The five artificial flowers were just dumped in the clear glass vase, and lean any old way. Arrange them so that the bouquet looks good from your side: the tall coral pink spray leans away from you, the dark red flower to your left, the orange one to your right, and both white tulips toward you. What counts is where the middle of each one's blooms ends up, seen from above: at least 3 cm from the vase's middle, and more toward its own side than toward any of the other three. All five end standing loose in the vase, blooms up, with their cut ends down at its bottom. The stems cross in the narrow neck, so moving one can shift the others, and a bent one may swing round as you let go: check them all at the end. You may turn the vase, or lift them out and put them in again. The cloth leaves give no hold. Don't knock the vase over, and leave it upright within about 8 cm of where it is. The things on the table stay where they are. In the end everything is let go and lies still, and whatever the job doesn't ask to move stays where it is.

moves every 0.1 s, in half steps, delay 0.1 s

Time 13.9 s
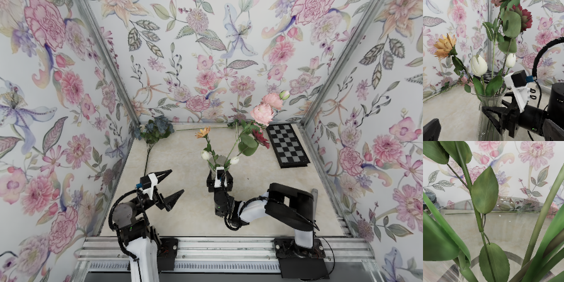C551 R504677355489500599599500511068 L465646323582490556557499418095

R479476494503440500490
R477476490504438501490
R474476487504436501490
R473476486506436503490
R471476481506434503490
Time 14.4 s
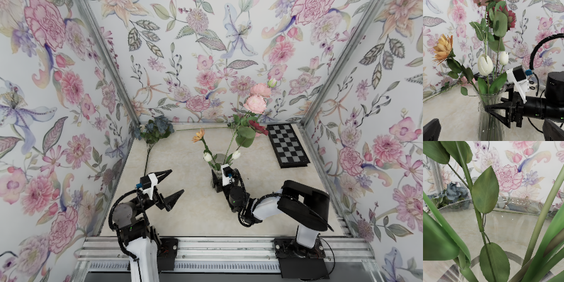C551 R505677356459502591591499541068 L465646323582490556557499418095

R471476479506432503490
R469476474506432503490
R470476470506430503490
R470478467506430503490
R472478463507428504490
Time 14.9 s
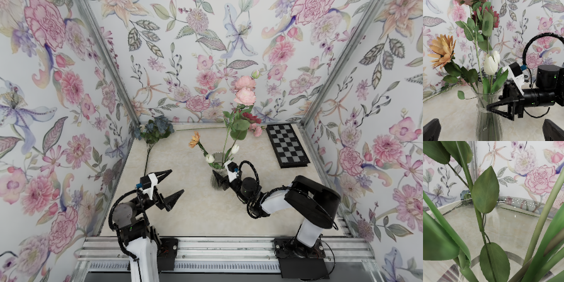C551 R504677358434502575575500566068 L465646323582490556557499418095

R471478460506428505490
R471478457506428505490
R471480457506428505490
R470480462506430505490
R472480463504430504490
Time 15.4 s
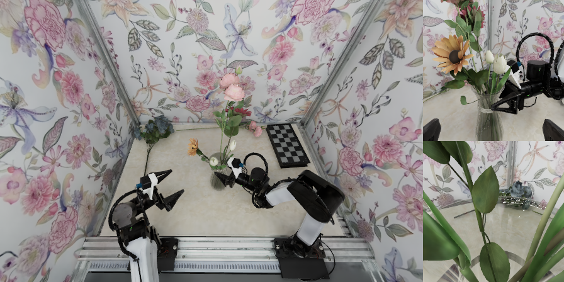C551 R503677357411502546546500589068 L465646323582490556557499418095

R474480463504434504490
R479482464504436504490
R480488465504452504490
R486494468504466504490
R488498472504478504490
